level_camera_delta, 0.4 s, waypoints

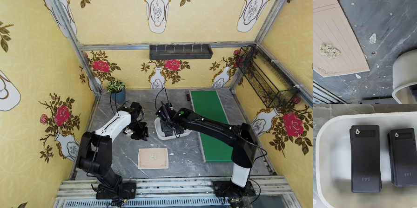R 68 709 430, -6 87 48, 99 -2 15, 70. L -73 753 369, 41 91 -10, 26 -1 97, 20. Camera 871, -1 77 64, 100 2 0

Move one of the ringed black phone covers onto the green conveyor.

R500500500500500500499 L499499497498500500499
